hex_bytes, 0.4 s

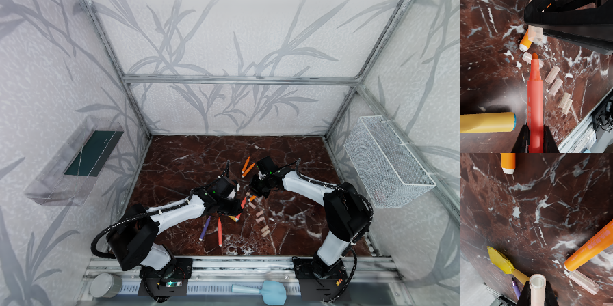R 101 815 423, -50 85 15, 76 52 -39, 14. L 47 800 323, 59 80 13, 79 -54 -28, 14. Camera 884, 1 78 63, 100 -1 0

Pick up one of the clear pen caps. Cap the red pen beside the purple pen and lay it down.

7CC804802800800800FFF800800800800800800FFF
